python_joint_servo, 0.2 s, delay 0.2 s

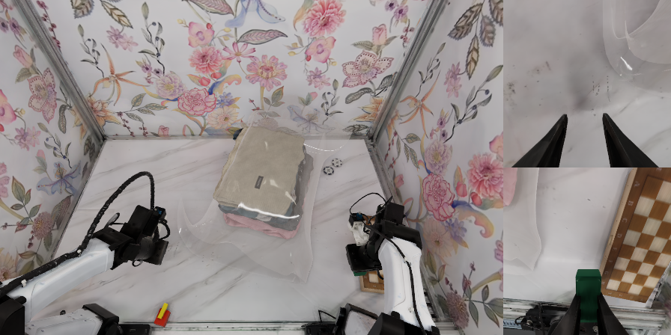R joints -21 62 41 -61 -4 -27, 172 -355 90, 17 3 -98, 10 -99 -1, 21. L joints -25 69 33 -34 -9 -9, 230 225 58, 38 0 -92, -24 -97 -10, 51. Camera -133 -67 876, 64 0 -77, 0 -100 -1
right.servo_j([-0.374, 1.077, 0.714, -1.067, -0.076, -0.477])
right.gripper.move(0.021)
left.servo_j([-0.433, 1.200, 0.569, -0.587, -0.159, -0.149])
left.gripper.move(0.051)

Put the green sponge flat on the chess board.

right.servo_j([-0.601, 1.241, 0.803, -0.959, -0.121, -0.607])
right.gripper.move(0.018)
left.servo_j([-0.624, 1.268, 0.644, -0.862, -0.094, -0.361])
left.gripper.move(0.050)
